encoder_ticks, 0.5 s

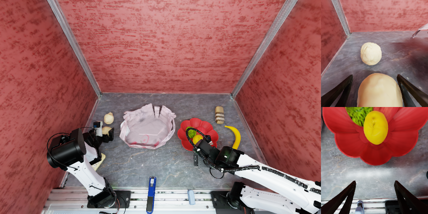R joints 51 65 43 -55 16 52, 170 -173 95, 35 -2 -94, -6 -100 0, 79. L joints 31 113 24 66 34 12, 380 418 37, 94 -10 -32, -10 -99 2, 95. Camera -51 59 798, 63 0 -77, 0 -100 1
2625,2789,2539,1422,2232,2640,79,2396,3332,2323,2799,2436,2188,95

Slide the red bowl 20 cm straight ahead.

2627,2790,2532,1428,2241,2643,80,2398,3320,2319,2800,2438,2187,96
